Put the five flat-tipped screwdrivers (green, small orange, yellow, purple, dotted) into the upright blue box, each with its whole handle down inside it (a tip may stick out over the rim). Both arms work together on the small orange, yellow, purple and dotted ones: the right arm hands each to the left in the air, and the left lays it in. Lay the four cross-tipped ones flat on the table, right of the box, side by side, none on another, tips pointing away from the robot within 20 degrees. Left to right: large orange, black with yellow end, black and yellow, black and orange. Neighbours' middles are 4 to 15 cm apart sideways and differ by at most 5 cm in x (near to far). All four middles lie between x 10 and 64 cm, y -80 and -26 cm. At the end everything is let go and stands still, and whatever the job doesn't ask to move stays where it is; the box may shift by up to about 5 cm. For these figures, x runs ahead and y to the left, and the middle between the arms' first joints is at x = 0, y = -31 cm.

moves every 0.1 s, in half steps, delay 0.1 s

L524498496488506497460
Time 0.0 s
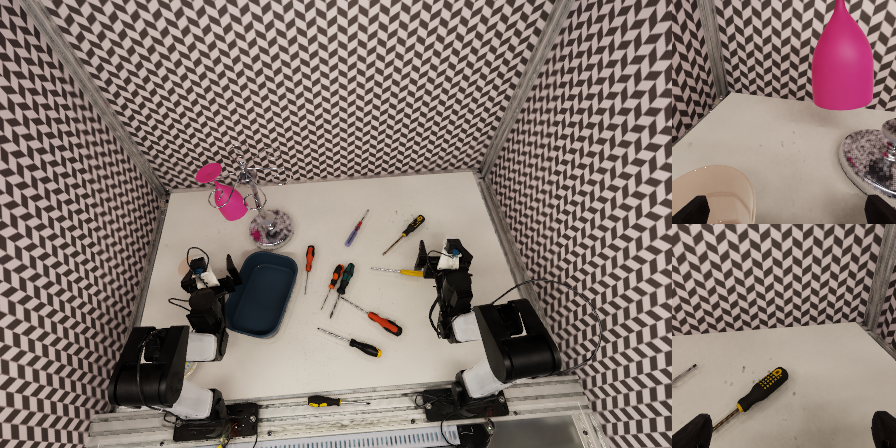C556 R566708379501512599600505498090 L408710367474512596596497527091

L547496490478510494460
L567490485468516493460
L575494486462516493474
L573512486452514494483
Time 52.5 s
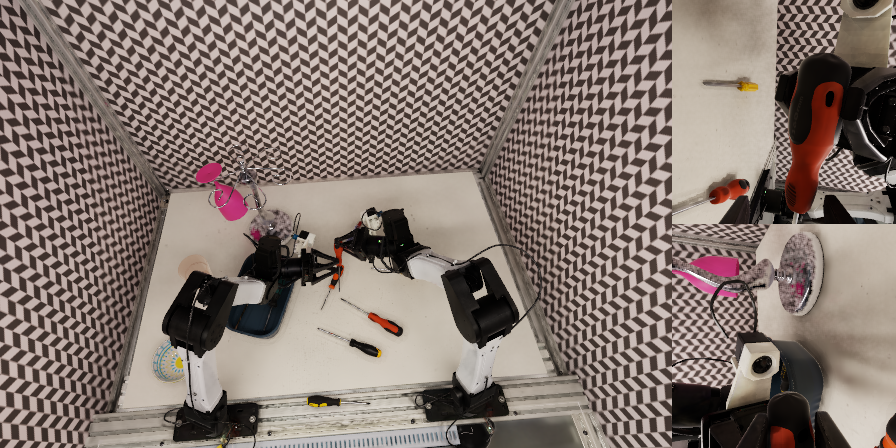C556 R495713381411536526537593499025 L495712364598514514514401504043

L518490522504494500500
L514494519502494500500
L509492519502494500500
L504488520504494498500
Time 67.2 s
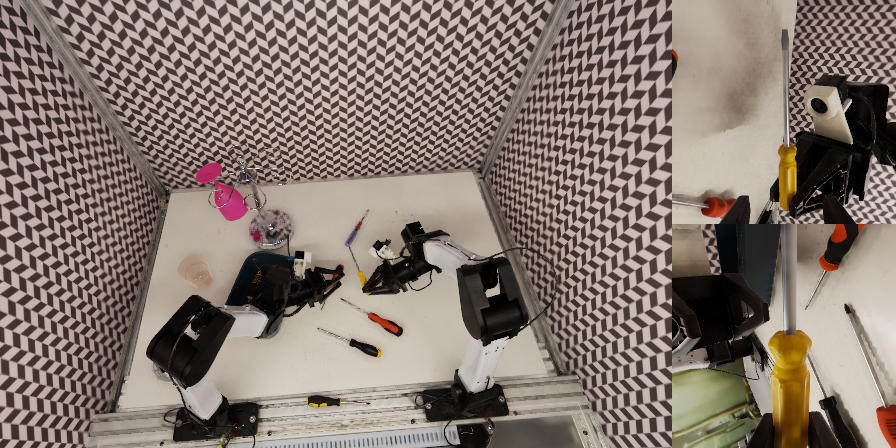C556 R512719347415544473545589504017 L498714355588521543518402510042

R485458509509502519490 L507468509513498489500
R488460505509500517490 L505474506513500491500
R490462501507500515490 L506478502511500493500
R490464501507500515490 L504480502510500495500
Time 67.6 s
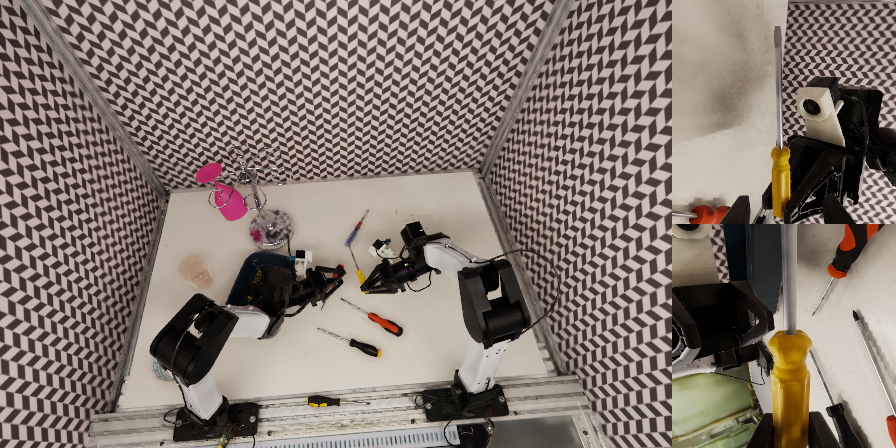C556 R511718348413542475543590504017 L499712356588518545516402508042

R492468499507500513490 L504482500508500495500
R494478498505500508490 L504488500506502497500
R498490498 L502494498
hold
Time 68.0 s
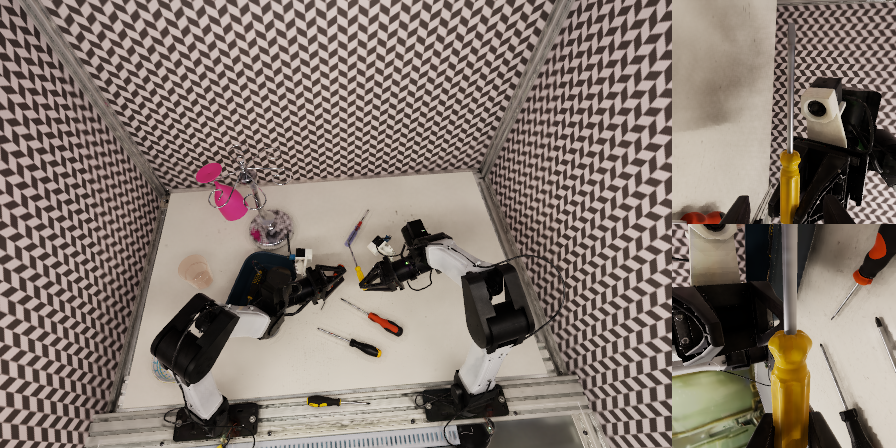C556 R510713348411538476538592507017 L499709356588514545513401504042

hold
R502504500
R502504500 L500504498
hold
hold
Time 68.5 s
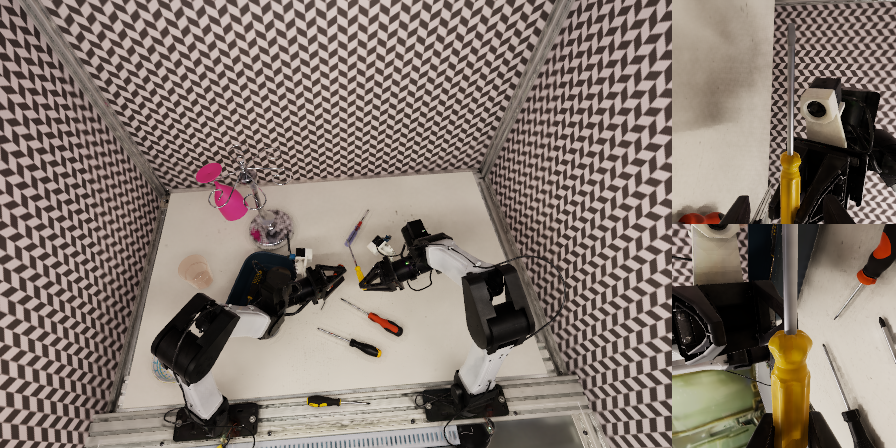C556 R510713348411538476537592507017 L499709356588514545513401504042

hold
hold
hold
hold
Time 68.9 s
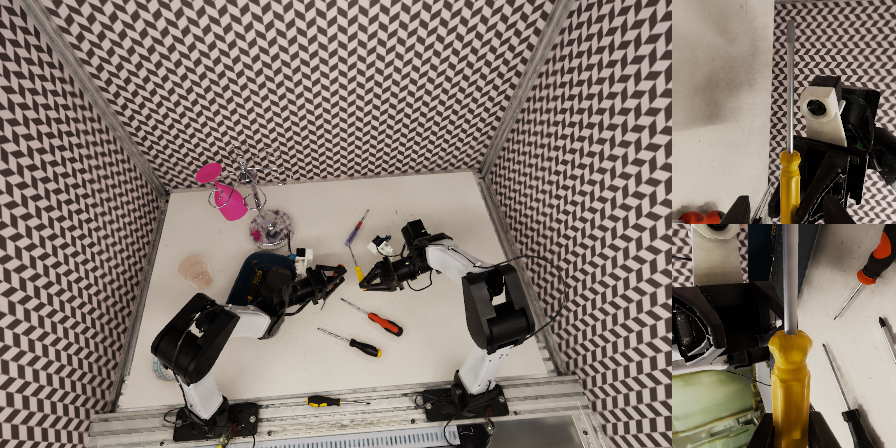C556 R510713348411538476537592507017 L499709356589514545513401504042

L517502511
L530502521
L538500525
L538492527
L530490525
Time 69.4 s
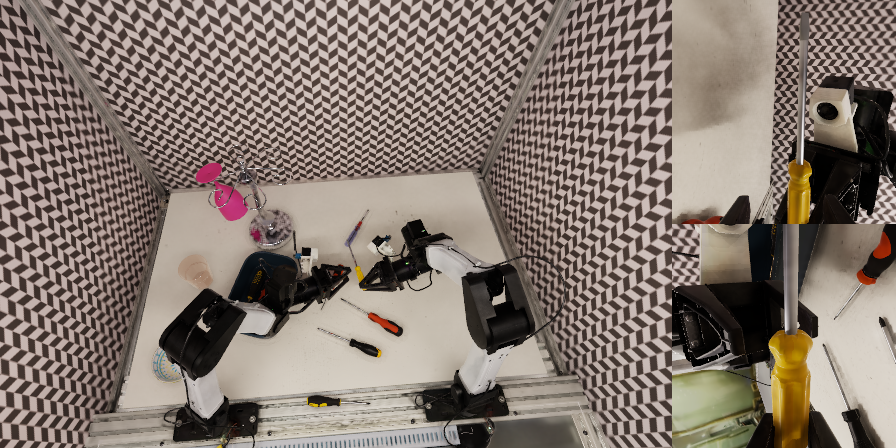C556 R510713348411538476537592507017 L504711357589515543514401505042

L526492524
L522494522
L520494520
L519492518
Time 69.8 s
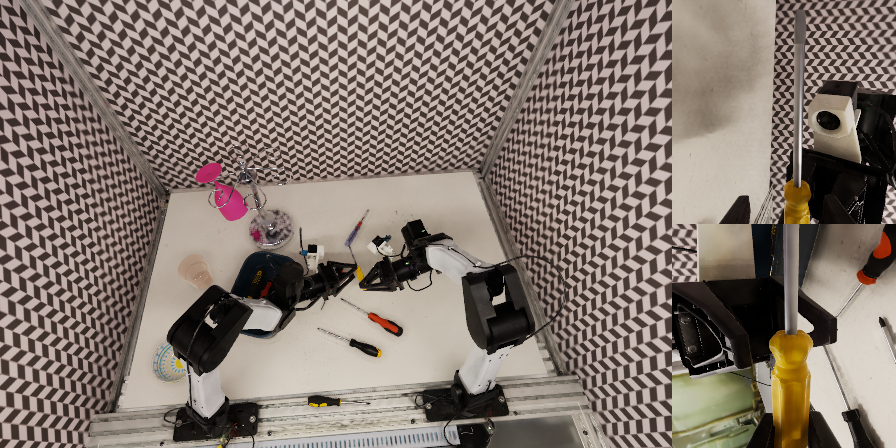C556 R510713348411538476537592507017 L507712359589515543514401504042

L521492518
L520492520
L517492517
L511492513
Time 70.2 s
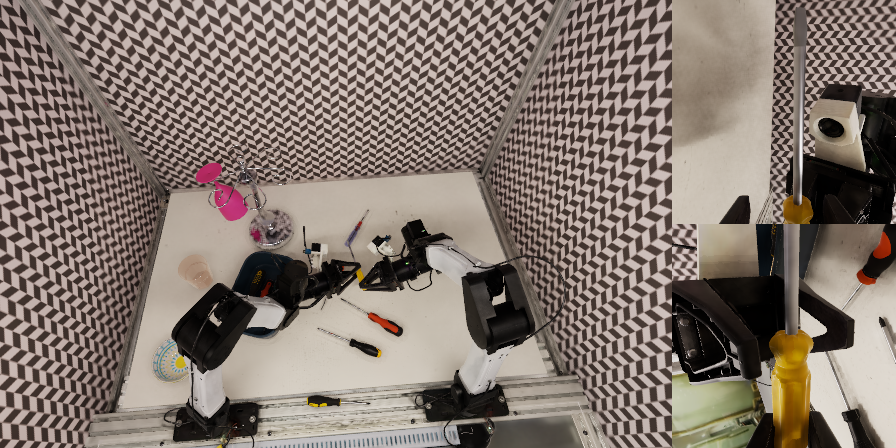C556 R510713348411538476537592507017 L509712360589515543514401504042

L505492510
L505490510
L505490510
L505490510
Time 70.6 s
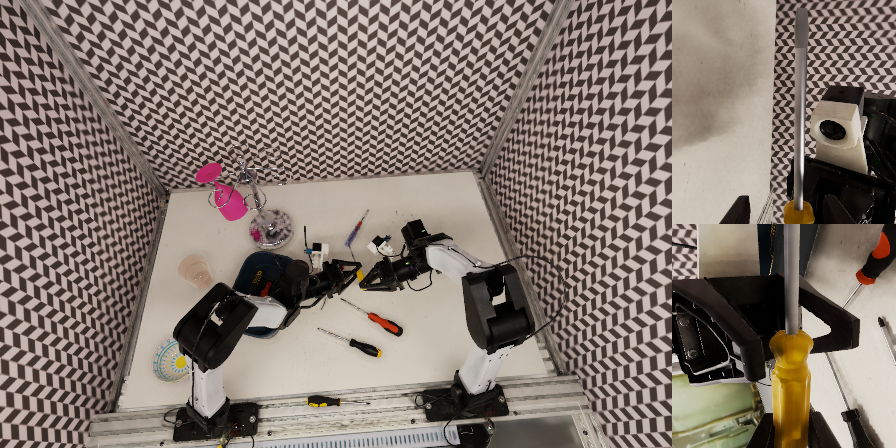C556 R510714348411538476538592507017 L510712361589515543514401504042

L505492508
L504494504
hold
hold
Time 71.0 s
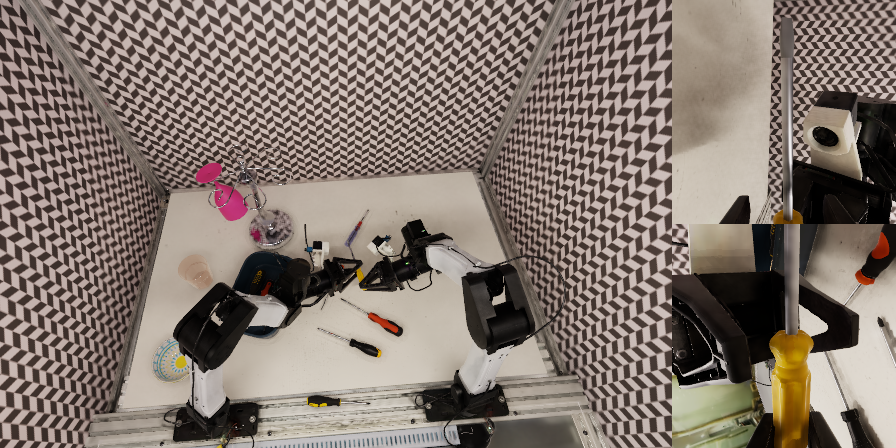C556 R510714348411538476538592507017 L510711362589514544514401504042

L500500500498498500460
L500498500500500500460
L500498500500500500478
L500498500500500500486
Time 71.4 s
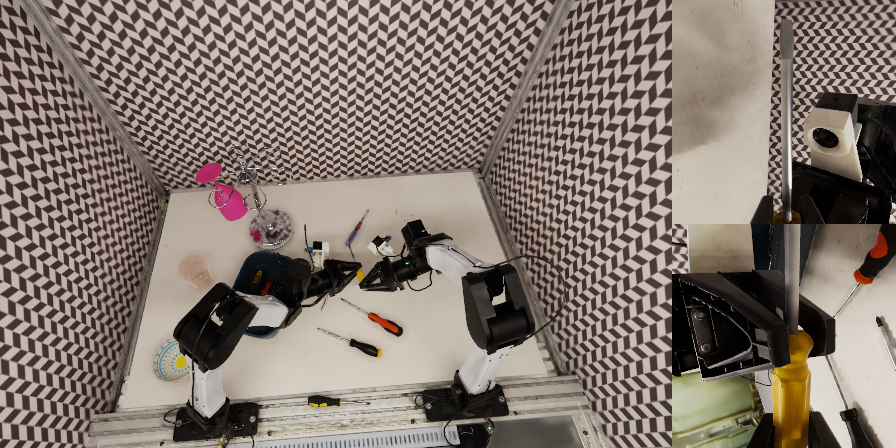C556 R510714348411539476538592507017 L510711362588514544514401505015

L500498500500500500486
L500500500500500500486
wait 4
R498498500500500500519
R498498500500500500519
R500498500500500500516
hold
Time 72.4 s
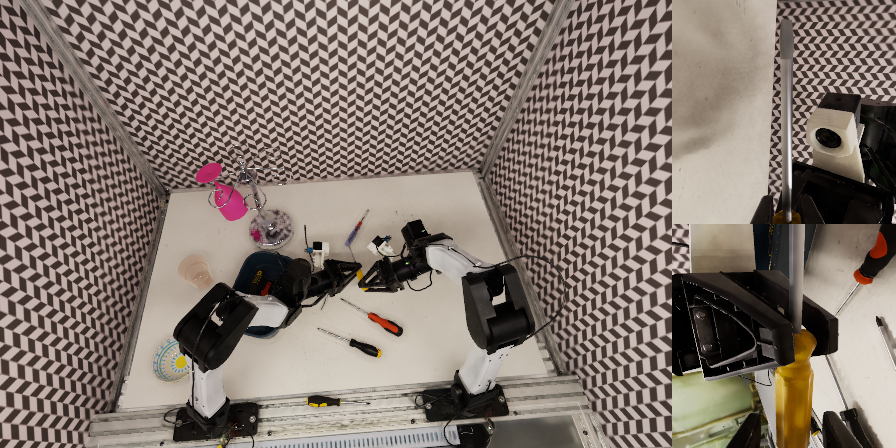C556 R510714348411539476538592507034 L510712362588515544514401506014

L500494500
L500494500
R516492505 L500494500
R533484509 L500496500
R544482526502502498500 L487494493
R549484540502508494500 L471492488
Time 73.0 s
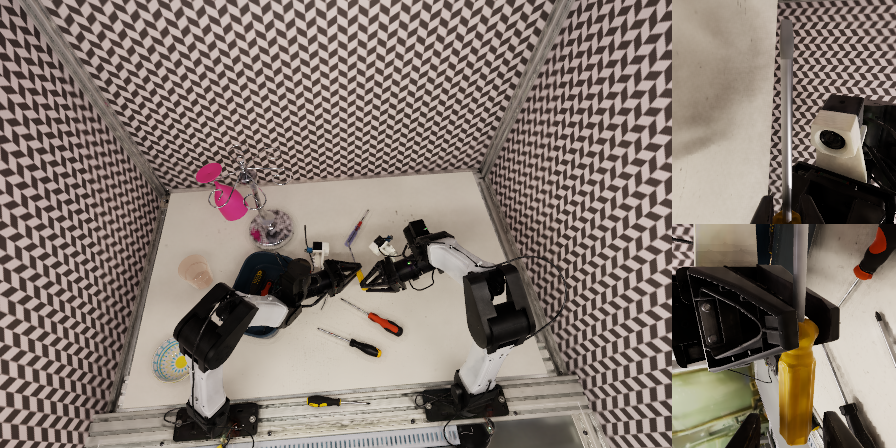C556 R513712350411539477538592507034 L510712362588515544514401506014

R531500543505516482508 L448492478499504512490
R511512543508524473508 L430488470496510526490
R494520548513532463505 L418482469497516538490
R486518553517538459500 L417498463494522546490
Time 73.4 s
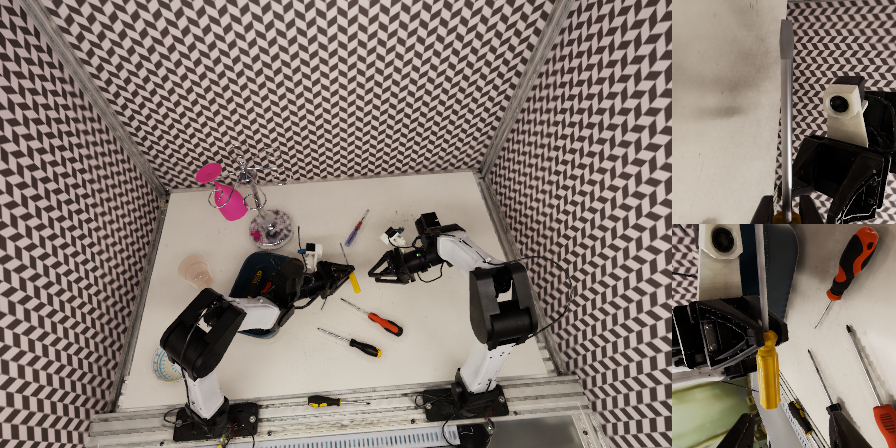C556 R517713356413547486547588505041 L502708360587522544521403506014

R479518562520542457500 L417526455487526555490
R480522571520546457500 L420540451483528559490
R482524577520550457500 L416538449483528559490
R486524577520550457500 L414532443485528557490
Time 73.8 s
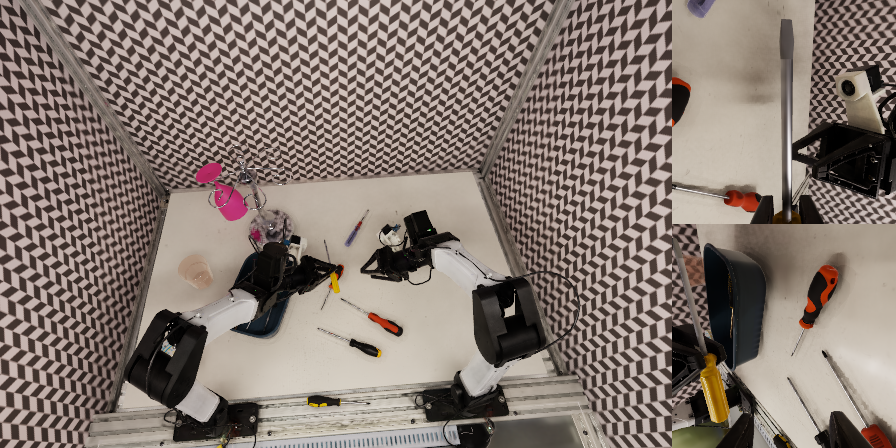C556 R513716361423564502564577501042 L490708358582544536546411506014

R486518577522550458500 L413532441485530557490
R488514579524550458500 L411530439487530557490
R487510585526550456500 L409532438489528557490
R487508591526550456500 L405532438491526557490
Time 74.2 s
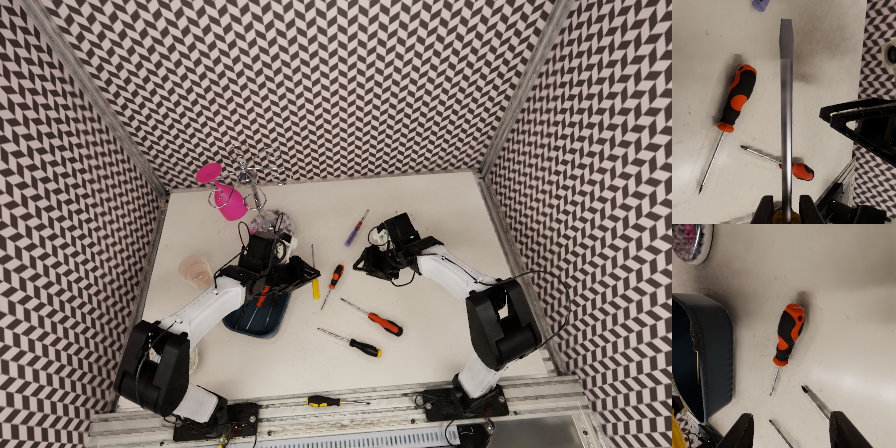C556 R510720366440578518578562493042 L479711354571566525567426502014

R489514591524550454500 L403532440493526558490
R493518586522550454500 L402528444495524558490
R495518580518550451500 L404526448497524558490
R498518576518548451500 L404524448499524558490
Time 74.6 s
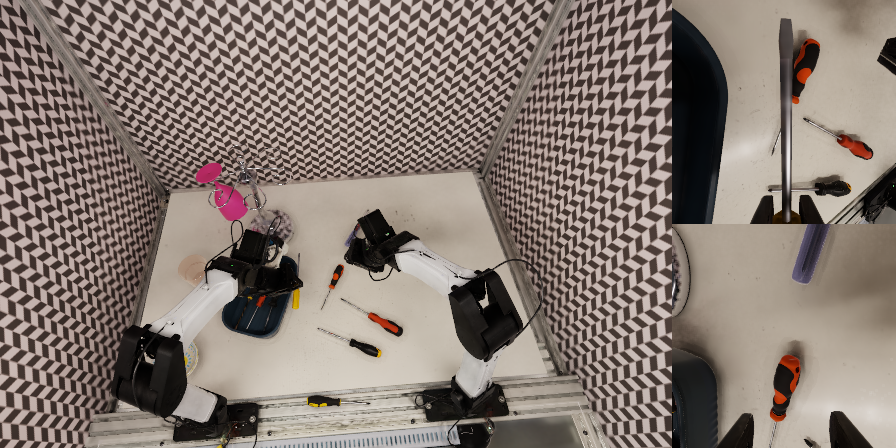C556 R505723375462587532588545483042 L467716348553583518584447495014

R500518572516548449500 L402522452501524558490
R503518566514546449500 L401520454503522556490
R512512549511536459500 L425514464501518542490
R517512541511534461500 L431514464501516538490
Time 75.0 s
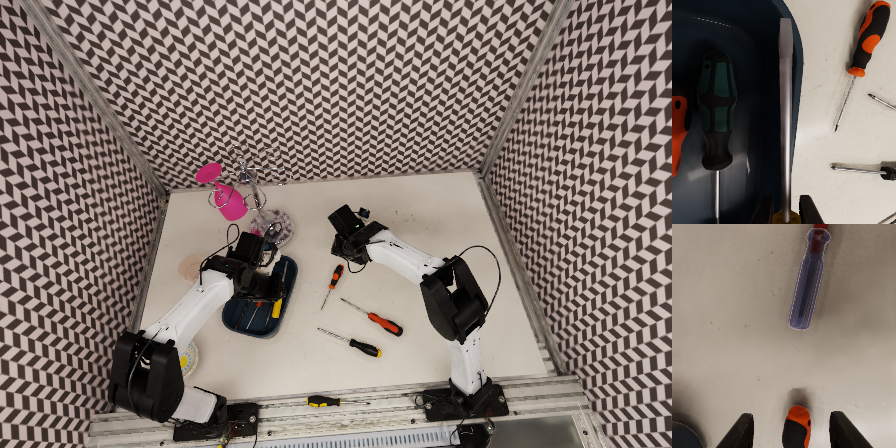C556 R501726383483590540591529472042 L457719345535592517593467485014

R521510536509530463500 L435520463499514536490
R513508539511528465500 L437520461497512534490
R512508529509524469500 L443518461496508528490
R514508523508522471500 L449516464496508526490
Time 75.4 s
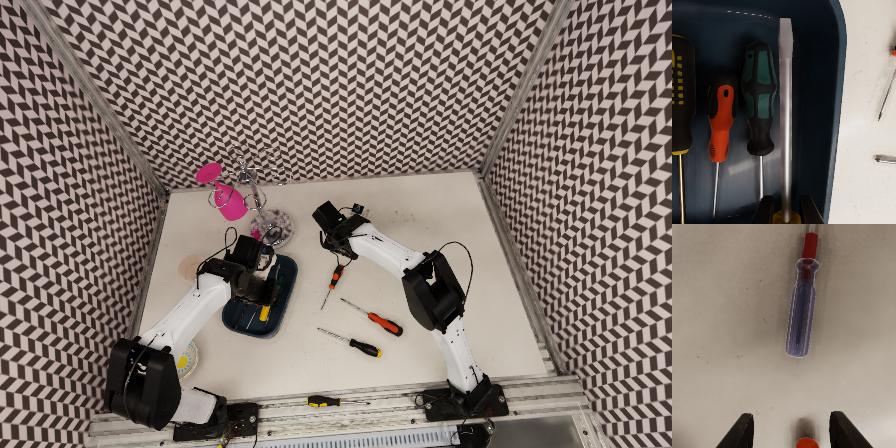C556 R500728388502591542591516462042 L449721343521596519596484477014

R514504521508520473500 L455514466496506522490
R512504523508518475500 L459514467494506520490
R512504521508516475500 L463512467495506518490
R510506519506516474500 L463514467495504518490
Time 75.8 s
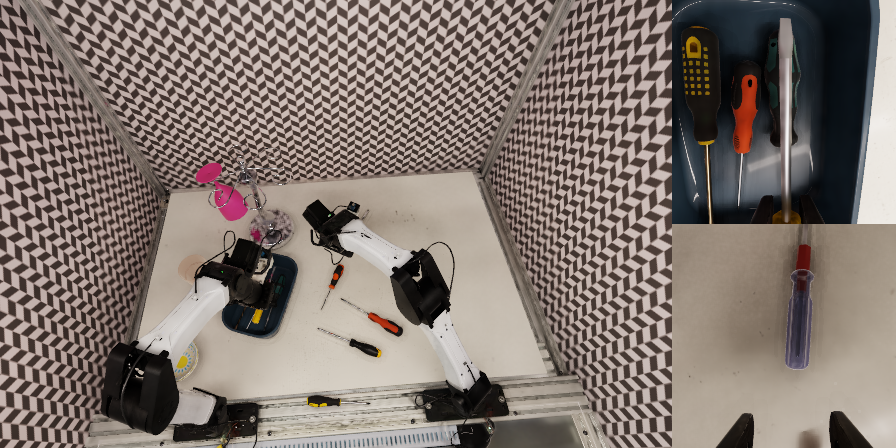C556 R499728391511590541590509456042 L446722342514597520596492474014

R510506519506514474500 L463514467495504518490
R513506515508512479500 L466512469495504514490
R517504507508510481500 L474510472493502509490
R518502505507508485500 L480508474493502507490
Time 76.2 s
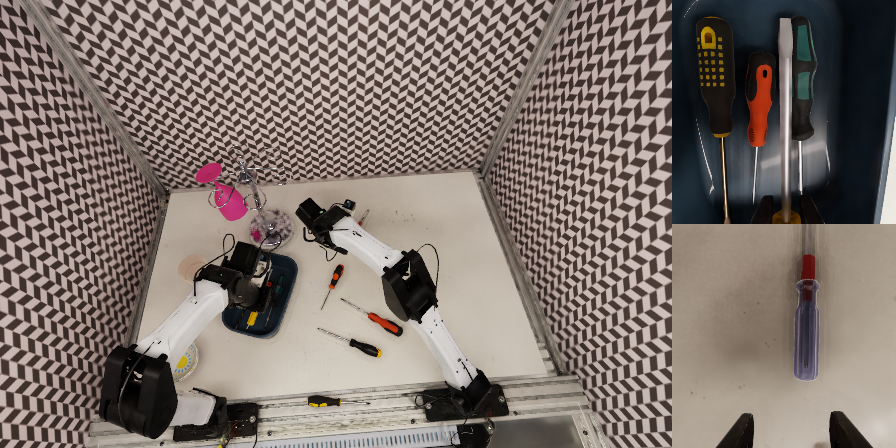C556 R498729392518590540588503453042 L443723340509597521596497472014

R513498509509508489500 L482506476494500505490
R509498511509506489500 L484506475492500505490
R509500511509506489500 L484506475492500503490
R507500511509504491500 L486506477492500503490
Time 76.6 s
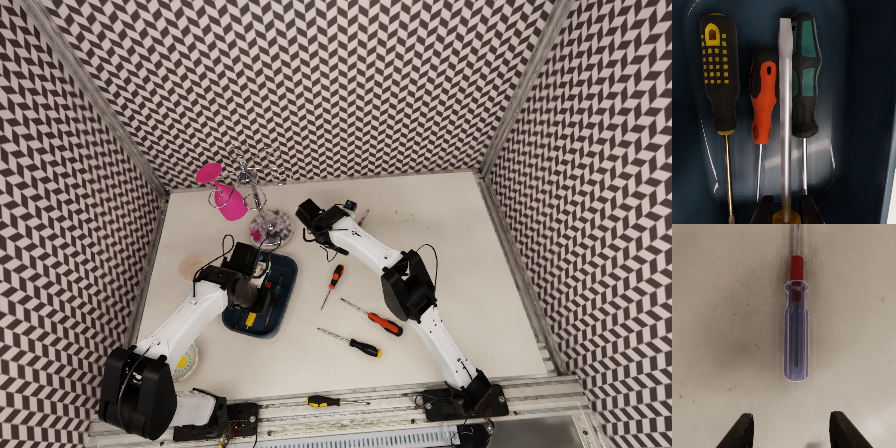C556 R499729393521589541588502452042 L442723339508598520596498472014

R507500507507502493500 L489506483494500503490
R506498504504502496500 L497504490
R504498504 L498502496
L500500498
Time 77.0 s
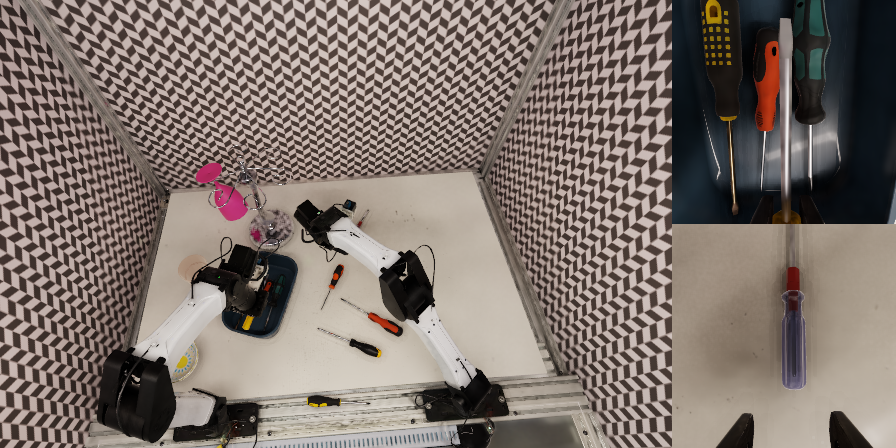C556 R500729393524587543587500451042 L440723337506598517596499472014

hold
hold
hold
R504514504 L503522506
R509526509 L505546510500498498490
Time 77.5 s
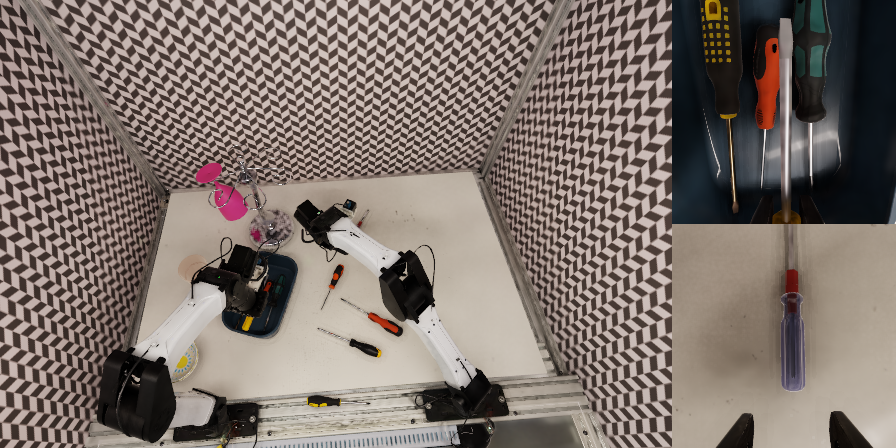C556 R500729394524587543587500451042 L440724337506598517596499472014

R515540515 L505562514
R517546517 L506566521
R514542523 L508558523502496498490
R510532519 L506538521
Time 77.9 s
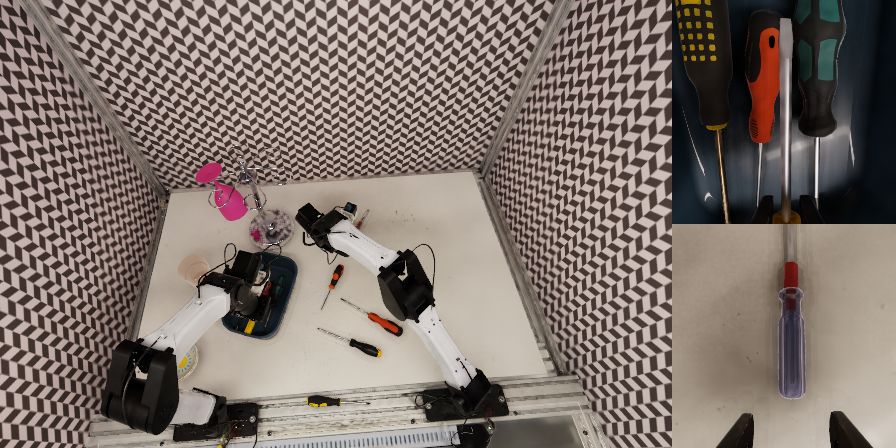C556 R501734395525587543587500451042 L440733337506599515596499472014

R509528515 L506530521504496498490
R507526511 L506526521504496498490
R507526509 L505530518
R509528509 L505532514
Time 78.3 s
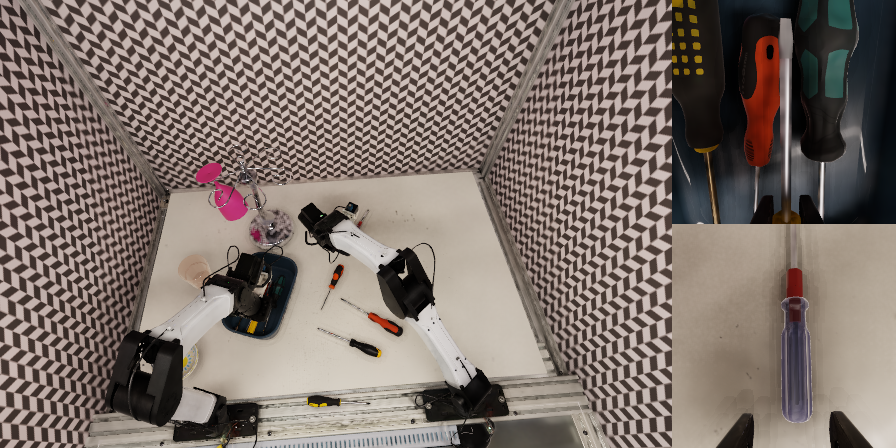C556 R501736397524586544587501450042 L441736338506598517596499472014

R511526507 L505528512
R511526507 L505526512
R512524505 L505524512
R510524505 L503524512
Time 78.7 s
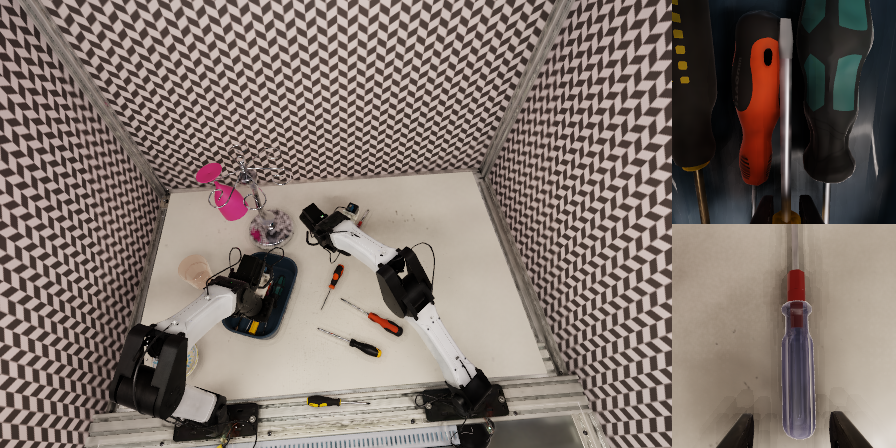C556 R502738398524586544587501450042 L441739339506598517596499472014

R510522503 L503520510
R508520503 L503516508
R508516501 L503512506
R506514500 L502512504
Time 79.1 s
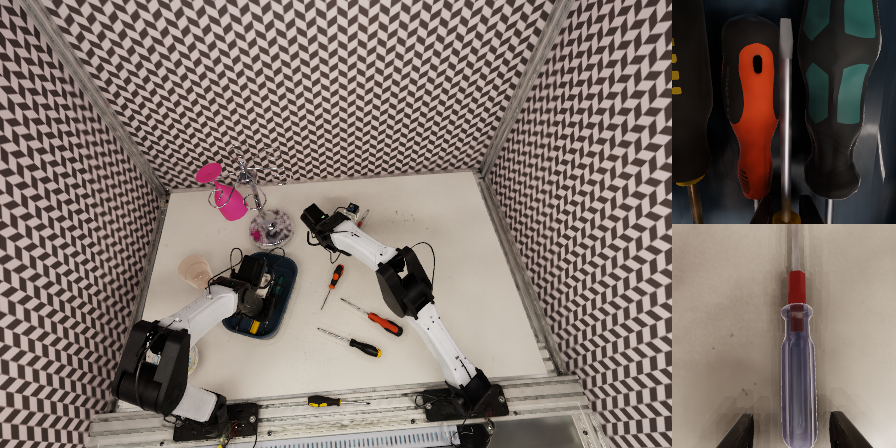C556 R502739398524586544587501451042 L441740340506598518596499472015

R506514498 L502512504
R508514499 L502510502
R506512498 L502506502
R504510498
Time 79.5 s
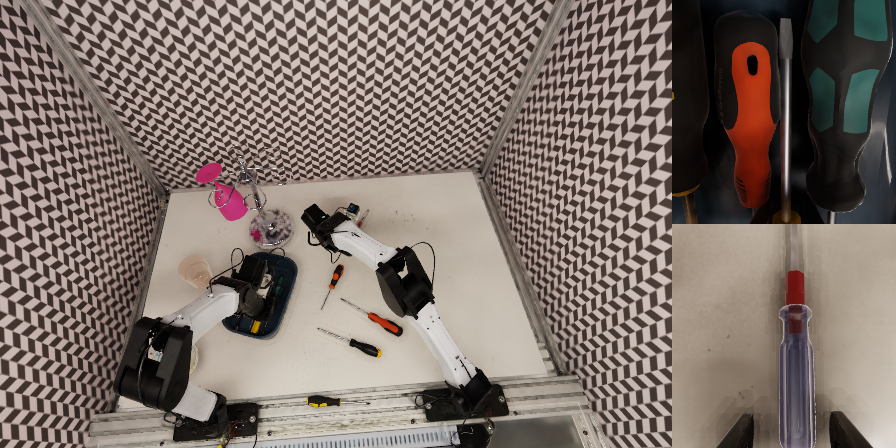C556 R503740398525587543587500451042 L441742340506598517596498474015

R498504500
R496502498
R496500498
hold
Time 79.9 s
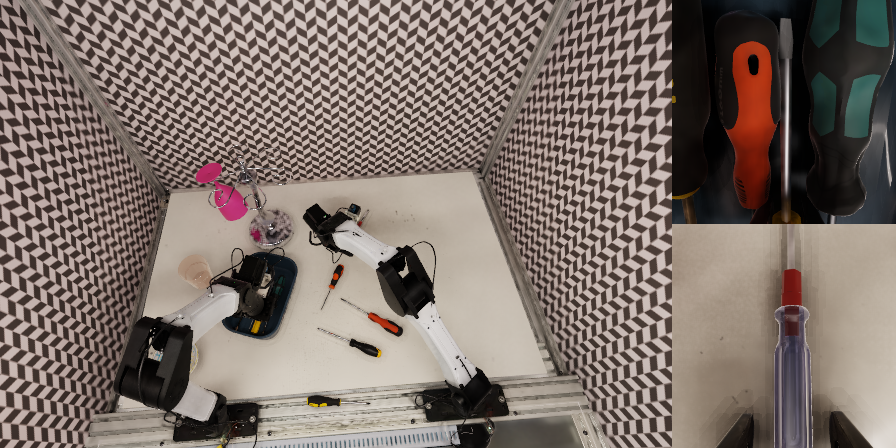C556 R503741399524587543587500451042 L441742340506598517597498474015

hold
hold
R498500500500498500460 L500500500500500500514
R498500500500498500460 L500500500500500500512
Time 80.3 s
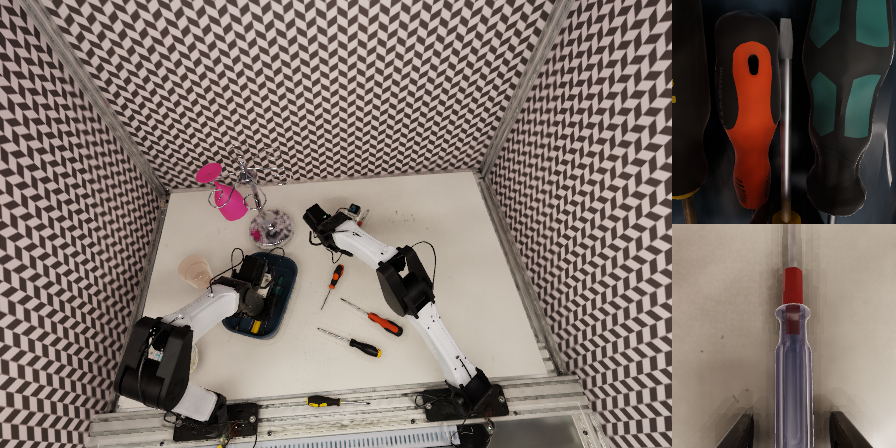C556 R503741398524587543587500451021 L441742340506598517597498474015

R500500500500500500480 L500500500500500500511
R500500500500500500482
R500500500500500500482
R500500500500500500482
